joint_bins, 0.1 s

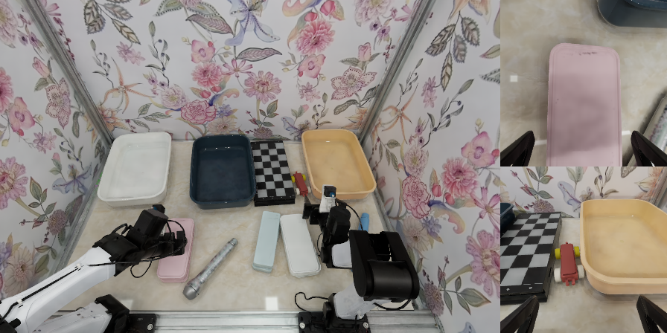R joints -3 90 15 58 -2 -2, 372 -314 99, 96 -1 -28, 0 -100 1, 94. L joints -32 59 32 -33 -5 -33, 222 185 87, 48 -18 -86, -1 -98 20, 94. Camera -138 -58 888, 64 -1 -77, -1 -100 1

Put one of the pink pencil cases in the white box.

128 128 128 128 128 128 255 125 131 129 131 125 128 255
